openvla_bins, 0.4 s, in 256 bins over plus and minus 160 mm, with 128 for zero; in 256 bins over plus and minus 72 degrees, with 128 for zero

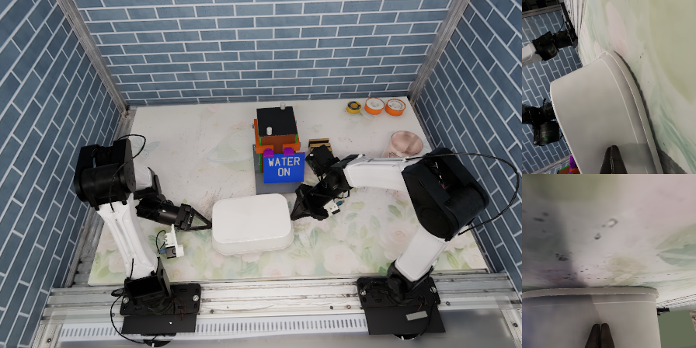R 99 125 874, -57 60 56, 25 77 -58, 0. L -156 150 869, 94 29 16, -25 29 92, 0. Camera 836, -2 -57 -82

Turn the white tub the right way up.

128 123 123 124 124 132 0 135 125 127 128 131 129 0
